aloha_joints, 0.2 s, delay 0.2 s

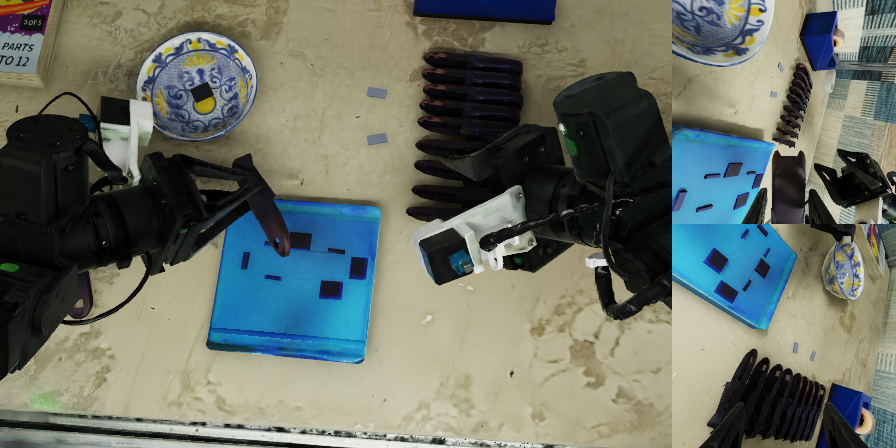R joints 31 76 43 -15 -20 -83, 274 -78 118, 36 62 -70, 73 28 63, 55. L joints -14 71 26 7 41 -64, 272 121 113, 41 -78 -47, 25 -40 88, 27. Camera 3 2 860, 31 4 -95, 1 -100 -4
[-0.250, 1.239, 0.456, 0.123, 0.714, -1.114, 0.29, 0.539, 1.323, 0.748, -0.256, -0.345, -1.451, 0.60]

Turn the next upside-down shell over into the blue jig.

[-0.343, 1.527, 0.494, 0.791, 0.980, -1.360, 0.00, 0.421, 1.268, 0.604, 0.097, -0.708, -1.662, 0.61]
